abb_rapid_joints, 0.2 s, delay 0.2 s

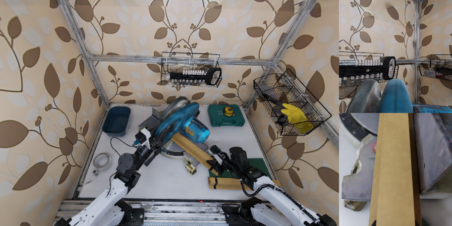R joints 20 55 26 -14 -20 -18, 244 -150 113, 52 57 -63, 74 -68 0, 30. L joints -30 53 30 48 11 -5, 263 113 394, 67 -61 42, -68 -74 0, 30. Camera -92 96 909, 65 -2 -76, -1 -100 2
T_ROB_R: MoveAbsJ [20.4,55.1,26.4,-14.0,-20.3,-18.2], vmax, fine, tool0;
T_ROB_R: g_MoveTo 29.6;
T_ROB_L: MoveAbsJ [-30.5,53.1,30.3,47.7,10.7,-4.8], vmax, fine, tool0;
T_ROB_L: g_MoveTo 30.1;

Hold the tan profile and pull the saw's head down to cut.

T_ROB_R: MoveAbsJ [21.0,55.1,26.5,-14.8,-19.5,-17.7], vmax, fine, tool0;
T_ROB_R: g_MoveTo 10.5;
T_ROB_L: MoveAbsJ [-29.2,55.1,18.2,66.3,11.4,-6.5], vmax, fine, tool0;
T_ROB_L: g_MoveTo 19.9;
